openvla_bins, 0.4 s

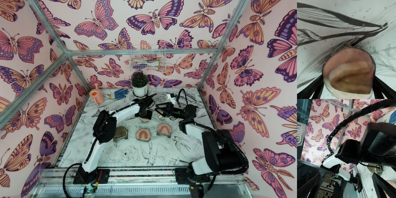R 54 55 651, -97 -23 8, 0 33 95, 95. L -34 146 883, 8 44 89, 98 15 -16, 88. Camera 798, -1 -64 -77

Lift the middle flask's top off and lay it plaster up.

128 129 128 127 128 127 255 128 129 128 127 128 128 160
